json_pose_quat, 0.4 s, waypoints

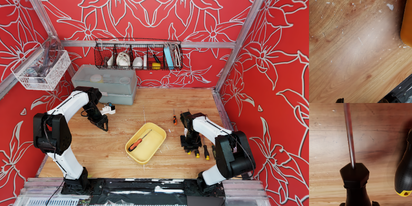R 183 -246 58, -17 -1 -99, -2 -100 2, 23. L 272 234 135, -21 -27 -94, -55 -76 34, 35. Camera -158 -47 850, 66 0 -75, 1 -100 1
{"right": {"position": [0.183, -0.246, 0.058], "rotation": [0.007, 0.996, -0.009, -0.086], "gripper": 0.023}, "left": {"position": [0.272, 0.234, 0.135], "rotation": [0.164, 0.936, -0.304, -0.060], "gripper": 0.035}}

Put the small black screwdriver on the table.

{"right": {"position": [0.187, -0.249, 0.033], "rotation": [0.005, 0.997, 0.002, -0.075], "gripper": 0.000}, "left": {"rotation": [0.164, 0.936, -0.304, -0.061]}}
